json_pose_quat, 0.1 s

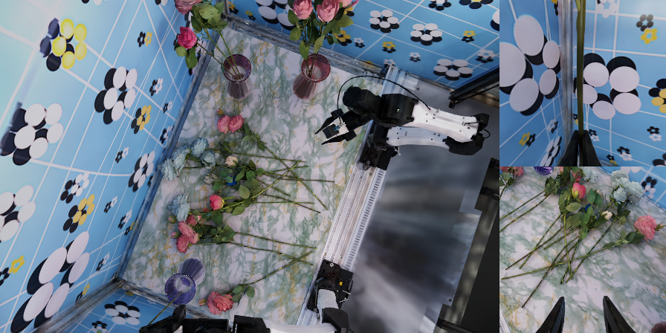R 242 -193 235, 49 58 -65, 77 -64 1, 35. L 513 447 479, 94 35 -1, 35 -94 5, 4. Camera 405 40 1210, 2 -6 -100, -93 -36 0
{"right": {"position": [0.242, -0.193, 0.235], "rotation": [0.173, -0.822, -0.386, -0.381], "gripper": 0.035}, "left": {"position": [0.513, 0.447, 0.479], "rotation": [0.106, -0.696, -0.143, -0.696], "gripper": 0.004}}

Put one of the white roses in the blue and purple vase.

{"right": {"rotation": [0.174, -0.822, -0.386, -0.381], "gripper": 0.036}, "left": {"position": [0.511, 0.449, 0.455], "rotation": [0.100, -0.685, -0.148, -0.706], "gripper": 0.000}}
